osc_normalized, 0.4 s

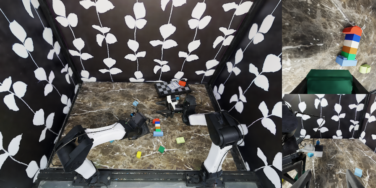R 345 -59 203, 4 100 0, 100 -4 1, 58. L 245 27 81, 33 -40 -86, 21 -85 48, 63. Camera -125 52 898, 64 -1 -77, 0 -100 1

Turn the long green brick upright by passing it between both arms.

[-0.005, -0.001, -0.004, -0.001, 0.001, -0.004, -0.29, -0.125, -0.140, -0.119, 0.474, -0.086, -0.285, 0.53]
